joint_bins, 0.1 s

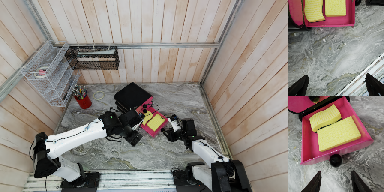R joints 5 63 19 -4 -28 -7, 254 -201 65, 52 53 -66, 48 -83 -29, 54. L joints -60 89 79 -62 -6 -14, 187 15 183, 24 -23 -94, -70 -71 -1, 93. Camera -123 -49 880, 64 0 -77, -2 -100 -1

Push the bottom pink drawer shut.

128 128 128 128 128 128 146 128 128 129 126 128 128 255
